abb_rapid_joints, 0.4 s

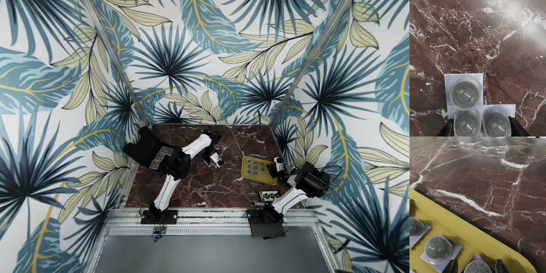R joints -46 107 29 31 -56 -41, 320 -436 27, 85 31 -43, 33 -94 -2, 34. L joints -38 134 121 -80 14 102, 322 -3 80, -21 -15 -97, -63 78 2, 50. Camera -103 63 900, 62 -2 -78, -1 -100 2
T_ROB_R: MoveAbsJ [-45.9,106.6,28.6,30.8,-56.3,-41.2], vmax, fine, tool0;
T_ROB_R: g_MoveTo 34.4;
T_ROB_L: MoveAbsJ [-38.4,134.3,121.2,-80.0,13.9,102.3], vmax, fine, tool0;
T_ROB_L: g_MoveTo 49.7;

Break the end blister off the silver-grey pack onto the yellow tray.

T_ROB_R: MoveAbsJ [-45.5,99.7,29.5,22.2,-56.7,-41.7], vmax, fine, tool0;
T_ROB_L: g_MoveTo 46.6;
